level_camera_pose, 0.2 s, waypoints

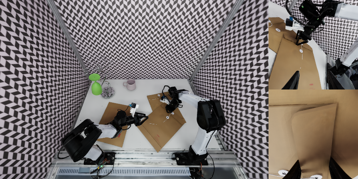R 307 782 389, -4 100 -2, 78 5 63, 47. L 73 652 278, 96 10 27, 26 -72 -65, 51. Camera 798, -1 78 63, 100 1 0
R577695347496600498578505563047 L518663319596510527526428435051

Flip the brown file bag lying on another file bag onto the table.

R576689346497600494578507563040 L518663320596510527526428435050
